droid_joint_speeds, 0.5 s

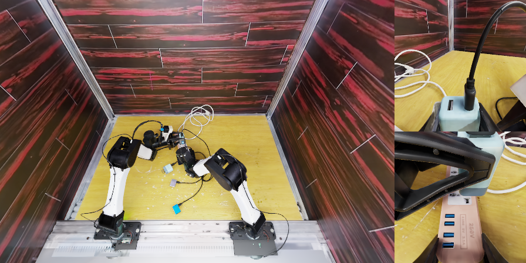R joints 45 126 63 28 24 15, 416 28 27, 82 26 -51, 30 -95 0, 48. L joints -14 140 71 73 58 -5, 477 41 95, 31 -95 2, -95 -31 2, 41. Camera -128 -64 891, 63 1 -78, 0 -100 -1

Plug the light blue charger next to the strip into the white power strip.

[0.00, 0.00, 0.00, 0.01, -0.01, 0.00, 0.96, 0.01, 0.05, 0.02, 0.03, 0.02, 0.00, 1.00]
